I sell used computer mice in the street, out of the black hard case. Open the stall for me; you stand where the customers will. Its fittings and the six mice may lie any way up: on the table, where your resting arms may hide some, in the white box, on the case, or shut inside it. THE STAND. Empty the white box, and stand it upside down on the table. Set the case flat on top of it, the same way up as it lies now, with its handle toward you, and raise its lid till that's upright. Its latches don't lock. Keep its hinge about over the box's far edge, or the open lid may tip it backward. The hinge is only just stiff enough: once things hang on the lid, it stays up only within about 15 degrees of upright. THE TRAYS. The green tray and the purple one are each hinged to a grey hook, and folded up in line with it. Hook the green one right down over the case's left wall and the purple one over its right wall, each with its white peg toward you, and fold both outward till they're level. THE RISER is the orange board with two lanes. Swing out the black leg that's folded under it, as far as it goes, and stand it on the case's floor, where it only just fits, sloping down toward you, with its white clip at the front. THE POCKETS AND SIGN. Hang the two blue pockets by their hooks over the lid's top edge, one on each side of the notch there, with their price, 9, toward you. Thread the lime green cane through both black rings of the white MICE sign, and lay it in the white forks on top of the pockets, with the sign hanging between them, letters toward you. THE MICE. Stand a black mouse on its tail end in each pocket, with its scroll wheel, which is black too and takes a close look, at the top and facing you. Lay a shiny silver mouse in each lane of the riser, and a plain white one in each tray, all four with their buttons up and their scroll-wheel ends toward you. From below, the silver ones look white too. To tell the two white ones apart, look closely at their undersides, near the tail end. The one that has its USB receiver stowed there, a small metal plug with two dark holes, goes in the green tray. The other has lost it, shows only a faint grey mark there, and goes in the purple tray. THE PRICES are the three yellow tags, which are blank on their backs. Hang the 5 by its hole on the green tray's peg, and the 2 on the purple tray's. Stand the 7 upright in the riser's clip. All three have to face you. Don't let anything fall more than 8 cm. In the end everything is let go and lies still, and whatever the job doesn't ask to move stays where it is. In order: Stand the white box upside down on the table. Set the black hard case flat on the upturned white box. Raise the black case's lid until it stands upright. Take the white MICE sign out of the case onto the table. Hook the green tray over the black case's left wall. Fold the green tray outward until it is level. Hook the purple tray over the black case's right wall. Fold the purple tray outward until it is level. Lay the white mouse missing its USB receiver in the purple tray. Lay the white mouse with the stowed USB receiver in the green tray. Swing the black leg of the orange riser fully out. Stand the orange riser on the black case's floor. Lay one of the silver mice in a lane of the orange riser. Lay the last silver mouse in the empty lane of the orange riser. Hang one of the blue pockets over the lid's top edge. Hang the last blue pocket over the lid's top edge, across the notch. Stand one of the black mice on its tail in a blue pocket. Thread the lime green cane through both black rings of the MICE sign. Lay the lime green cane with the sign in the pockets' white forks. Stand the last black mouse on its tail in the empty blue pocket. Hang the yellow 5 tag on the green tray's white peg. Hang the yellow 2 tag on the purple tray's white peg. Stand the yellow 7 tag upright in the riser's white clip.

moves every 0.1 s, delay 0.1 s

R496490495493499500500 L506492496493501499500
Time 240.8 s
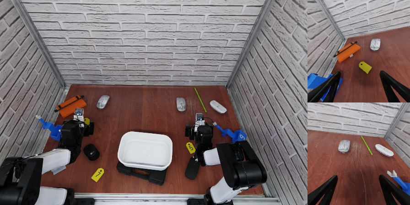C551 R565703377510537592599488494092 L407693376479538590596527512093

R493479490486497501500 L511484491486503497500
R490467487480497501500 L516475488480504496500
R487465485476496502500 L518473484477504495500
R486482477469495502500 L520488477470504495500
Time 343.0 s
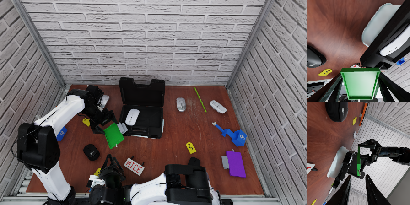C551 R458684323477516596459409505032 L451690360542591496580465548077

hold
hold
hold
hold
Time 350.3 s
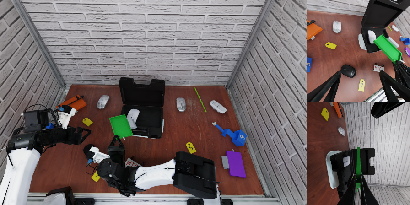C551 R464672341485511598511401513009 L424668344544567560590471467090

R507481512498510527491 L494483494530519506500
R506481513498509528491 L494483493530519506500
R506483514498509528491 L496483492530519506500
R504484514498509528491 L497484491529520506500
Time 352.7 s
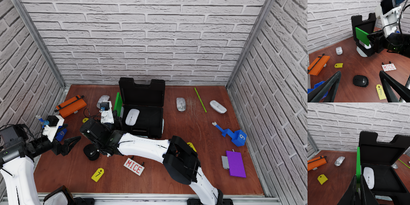C551 R458665370506522597600493496009 L419661340557540571578501437090

R492519511498503506491
R492518511498503506491
R494516508498502503491
R495515505
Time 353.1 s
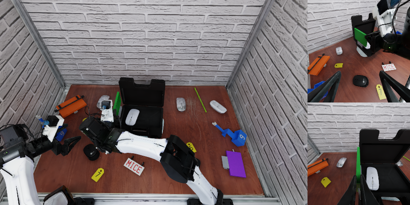C551 R457667372506523597600501493009 L419661340557540571578501437091

R496514503
R496514503
R495513503
R496513503
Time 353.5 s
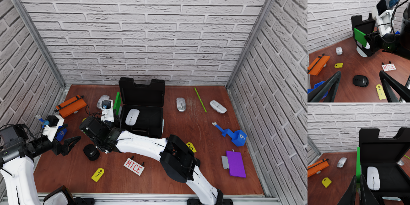C551 R457667372506524597600502493009 L419661340557540571578501437091

R497512503
R499509501
R500503501
hold
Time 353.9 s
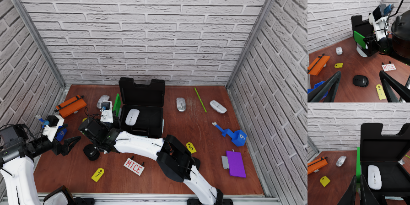C551 R456671373507525597600500493009 L419661340557540571578501437091

R500497501
R500498500
hold
hold
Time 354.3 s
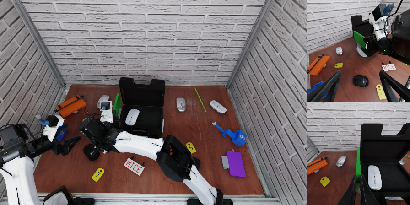C551 R456671373507525597600500493009 L419661340557540571578501437091

hold
R502499501
R503498501502501500491
R503504501
R503510501
R507513500
R510512500
R509509500
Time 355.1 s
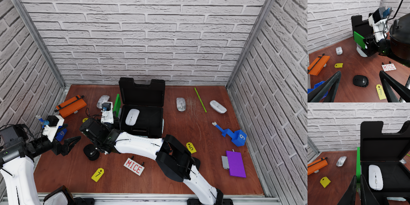C551 R456673373507524597600502492009 L419661340557540571578501437091

R507503500
R505503499
R505506499
R504508499
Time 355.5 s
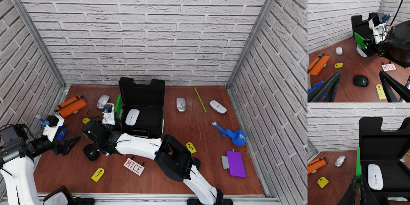C551 R457675374508523597600502491009 L419661340557540571578501437091

R504510499
R503513499499499497491
R503515499499499497491
R503515498498499496491
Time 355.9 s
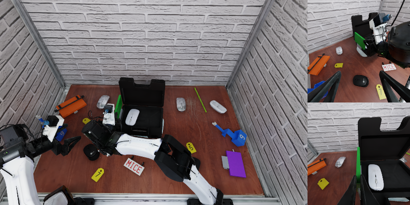C551 R457675374508522597599504491009 L419661340557541571578501437091

R503515498498499496491
R503515498497499496491
R503515498497499495491
R502515498497498495491
R503515498497498495491
R502515498497498495491
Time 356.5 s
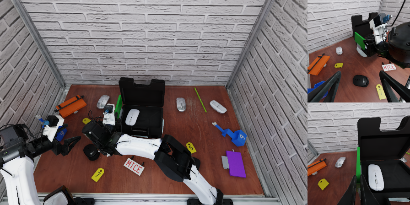C551 R457675374508521597599505490009 L419661340557541571578501437091

R502514498497498495491
R502513498496498495491
R502513499496498494491
R502512499496498494491
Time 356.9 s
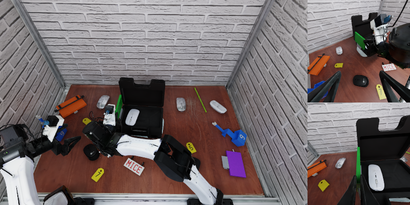C551 R457675374509520598599507490009 L419661340557541571578501437091

R502512499496498494491
R502512498497499494491
R501512498497499494491
R501512499497499494491
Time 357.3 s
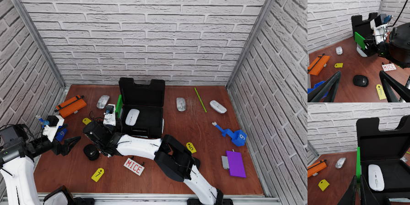C551 R457675374508520598599507490009 L419661340557541571578501437091

R501512499497499494491
R501512498497499494491
R501512498497499494491
R502505498497499494491
R502498497497499494491
R502492497497499494491
R501486496497499495491
R498482497498499496491
R493474499500500500491
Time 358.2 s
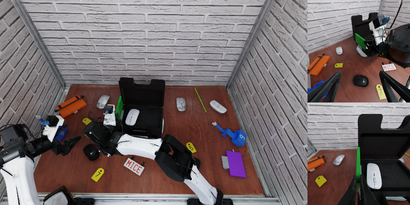C551 R458677373507525597600499493009 L419661340557541571578501437091

R493467501503502504491
R494469502505503506491
R496472502506503507491
R496473503507504508491
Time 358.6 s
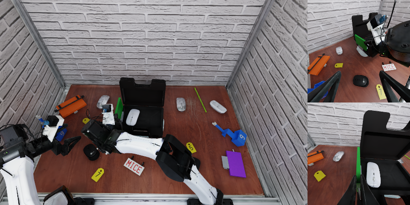C551 R457677372506530595600492496009 L419661340557541571578501437091

R496472503507504509491
R496471503508504509491
R497473503508504509491
R498477503507504508491
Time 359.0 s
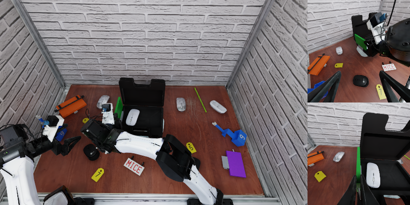C551 R457675373507529596600493495009 L419661340557541571578501437091

R498483503505503507491
R498488501503501505491
R499495500
hold
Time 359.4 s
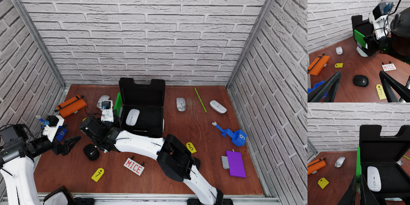C551 R457670374508524597600500491009 L419661340557541571578501437091

hold
R500502499
R501502499
R501502499
R501502499
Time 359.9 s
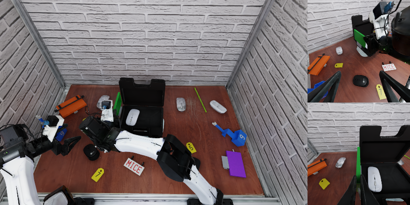C551 R457670374508524597600501491009 L419661340557541571578501437091

hold
hold
R499498499
R500498499
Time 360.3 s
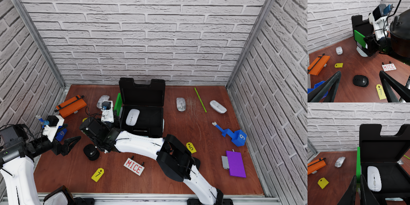C551 R457671374509524597600500491009 L419661340557541571578501437091

R500497498
R501495496500497500491
R501500496
R500504497
R501501498
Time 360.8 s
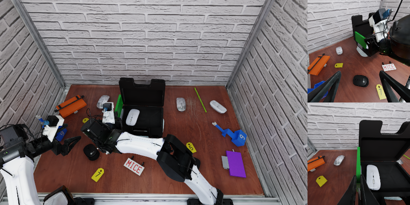C551 R458674373508525597600498493009 L419661340557541571578501437091

R503498498
R503496499
R502492500
R501494501
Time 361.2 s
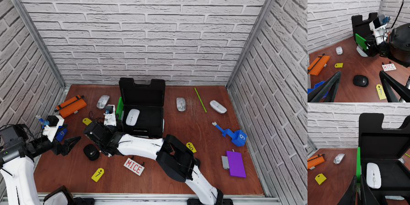C551 R459677372506525597600498494009 L419661340557541571578501437091

R500497501
R500498501
R500500501
R500502501
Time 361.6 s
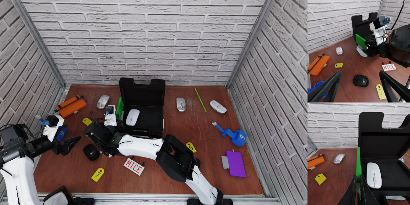C551 R459677372506525597600499494009 L419661340557541571578501437091

R499503501
R499502501
hold
hold
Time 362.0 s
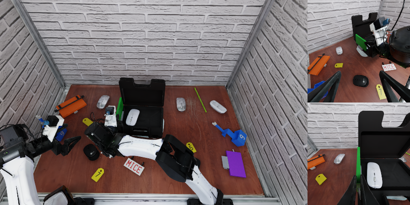C551 R459678372506524597600500494009 L419661340557541571578501437091

hold
hold
hold
hold
R499501501500500500527
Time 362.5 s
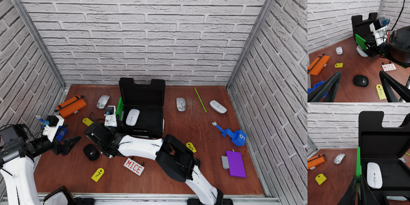C551 R459678372506524597600500494009 L419661340557541571578501437091

R499501501500500500527
R500502500500500500521
R500503500
R501503500
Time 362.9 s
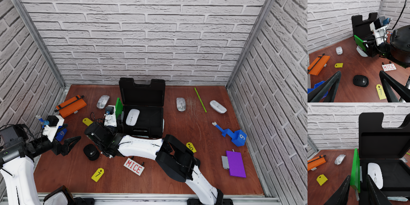C551 R458677373505524597600501494035 L419661340557541571578501437091

R501504500
R493505501498500498500
R485507502497500498500
R477508504497499499500
R475510503496498499500
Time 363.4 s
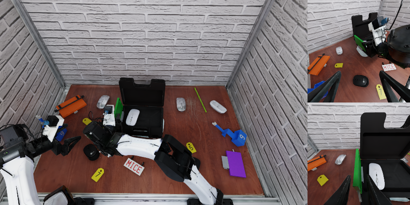C551 R456677374506524597600501494035 L419661340557541571578501437091

R475514501495496498500
R473514500494495498500
R472517499494493499500
R472520499494492499500
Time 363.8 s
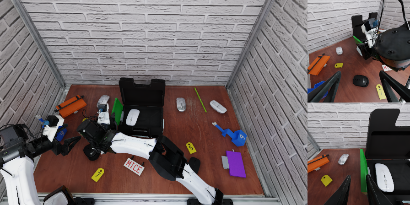C551 R449679376504526596600501495035 L419661340557541571578501437091

R480519497495493499500
R486515496496495499500
R490511496496496499500
R492509496497497499500
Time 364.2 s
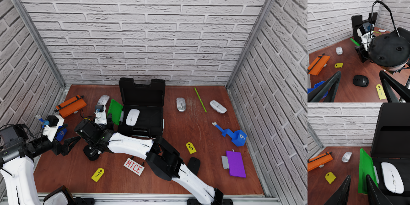C551 R445681376501529596600501499035 L419661340557541571578501437091

R492508496497497499500
R492508496498498499500
R493507496
R495506496
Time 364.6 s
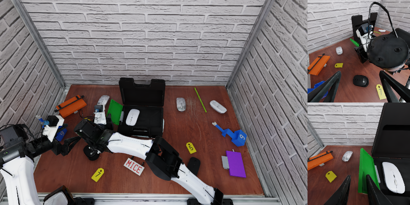C551 R444682376500530595600500500035 L419661340557541571578501437091

R498503498
R499502498
R499502498
R499502498
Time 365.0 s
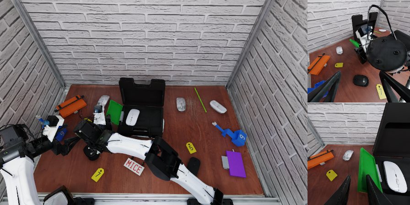C551 R443683376499531595600500501035 L419662340557541571578502437091

R499501498
R499501498
R499502498
R499501498
R499501498
hold
R499501499
R500501499
L489490500
L477481500
L477478500
